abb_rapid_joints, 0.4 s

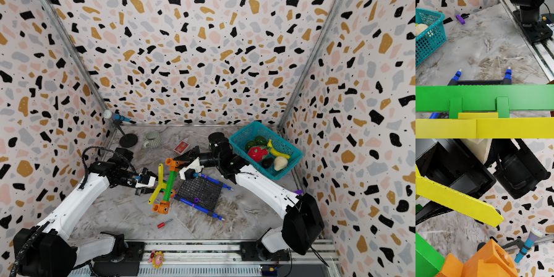R joints 38 85 67 -3 -48 -75, 253 54 310, 3 97 -23, 51 18 84, 30. L joints -10 71 57 -62 66 91, 188 117 239, -6 -92 -38, -95 17 -27, 36. Camera -114 -55 889, 64 -1 -76, 0 -100 1
T_ROB_R: MoveAbsJ [38.0,84.8,67.3,-2.7,-48.2,-74.7], vmax, fine, tool0;
T_ROB_R: g_MoveTo 30.1;
T_ROB_L: MoveAbsJ [-9.7,70.9,57.0,-62.3,66.4,91.1], vmax, fine, tool0;
T_ROB_L: g_MoveTo 36.0;

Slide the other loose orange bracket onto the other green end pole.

T_ROB_R: MoveAbsJ [40.1,83.5,65.6,-3.0,-48.9,-73.0], vmax, fine, tool0;
T_ROB_R: g_MoveTo 18.3;
T_ROB_L: MoveAbsJ [-9.4,70.8,57.1,-60.8,66.5,90.9], vmax, fine, tool0;
T_ROB_L: g_MoveTo 23.6;
